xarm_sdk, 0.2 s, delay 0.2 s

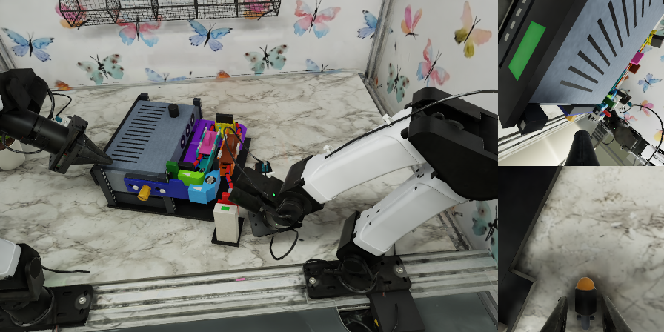R 155 -152 21, 51 7 -86, 14 -99 0, 36. L 236 177 165, 6 -71 -70, 40 -63 67, 0. Camera -307 -70 685, 69 -6 -72, -10 -100 -1
right.set_servo_cartesian([154.5, -151.9, 20.9, 179.7, -30.7, 8.3])
right.set_gripper_position(318)
left.set_servo_cartesian([235.9, 177.0, 165.2, 136.2, 14.4, 19.0])
left.set_gripper_position(0)

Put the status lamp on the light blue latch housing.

right.set_servo_cartesian([153.7, -151.8, 18.9, 180.0, -29.9, 8.2])
right.set_gripper_position(323)
